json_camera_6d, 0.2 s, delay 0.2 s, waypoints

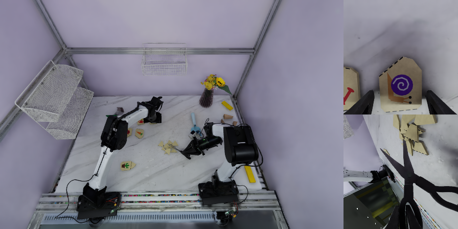R 79 208 873, -87 45 22, 49 66 57, 8. L -128 44 1098, -1 30 95, 100 -1 1, 72. Camera 904, 0 -62 -79
{"right": {"position": [0.079, 0.208, 0.873], "rotation": [-0.115, -0.601, 0.791, 0.487, 0.660, 0.572], "gripper": 0.008}, "left": {"position": [-0.128, 0.044, 1.098], "rotation": [-0.014, -0.953, 0.302, 1.000, -0.011, 0.013], "gripper": 0.072}}

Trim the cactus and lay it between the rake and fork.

{"right": {"position": [0.078, 0.207, 0.874], "rotation": [-0.116, -0.604, 0.789, 0.483, 0.660, 0.576], "gripper": 0.000}, "left": {"position": [-0.128, 0.019, 1.066], "rotation": [-0.024, -0.948, 0.317, 1.000, -0.017, 0.025], "gripper": 0.072}}
